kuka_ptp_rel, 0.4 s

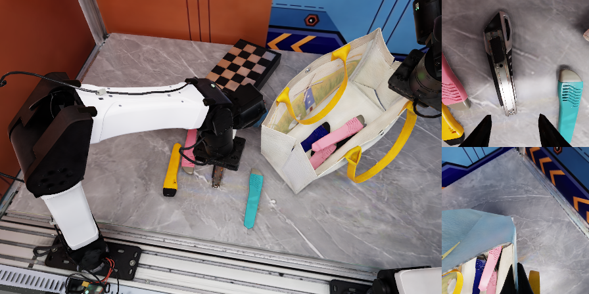R joints 13 82 91 -71 24 42, 332 -299 281, 53 -31 -79, -55 -83 -5, 4. L joints -46 102 74 -55 -3 -38, 245 58 72, 14 -5 -99, -15 -99 3, 53. Camera -120 3 687, 55 9 -83, 16 -99 0

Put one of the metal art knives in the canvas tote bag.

R: GRIP(0.0)
L: PTP_REL {A1 1.45, A2 3.40, A3 1.80, A4 0.00, A5 0.33, A6 -0.76}
L: GRIP(53.0)
